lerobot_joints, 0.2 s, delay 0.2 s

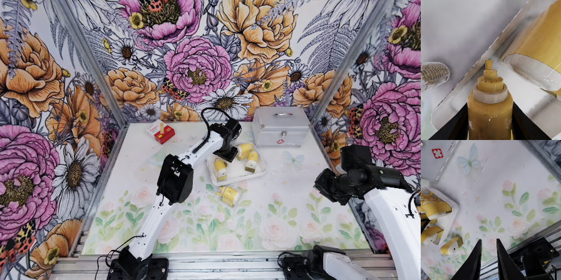R joints -11 62 61 -69 -4 35, 220 -335 192, 35 1 -94, -66 -71 -25, 25. L joints -36 147 137 -64 0 -3, 452 -24 63, 24 -15 -96, -55 -83 0, 57. Camera -62 58 798, 65 -1 -76, -1 -100 0
{"right_j1.pos": -10.6, "right_j2.pos": 62.4, "right_j3.pos": 61.3, "right_j4.pos": -69.2, "right_j5.pos": -3.7, "right_j6.pos": 34.8, "right_grip.pos": 27, "left_j1.pos": -36.0, "left_j2.pos": 146.8, "left_j3.pos": 136.9, "left_j4.pos": -63.7, "left_j5.pos": -0.5, "left_j6.pos": -2.6, "left_grip.pos": 62}

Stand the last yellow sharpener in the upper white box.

{"right_j1.pos": -10.6, "right_j2.pos": 62.4, "right_j3.pos": 61.3, "right_j4.pos": -69.2, "right_j5.pos": -3.7, "right_j6.pos": 34.8, "right_grip.pos": 27, "left_j1.pos": -36.1, "left_j2.pos": 146.9, "left_j3.pos": 137.4, "left_j4.pos": -64.5, "left_j5.pos": -0.4, "left_j6.pos": -2.8, "left_grip.pos": 62}
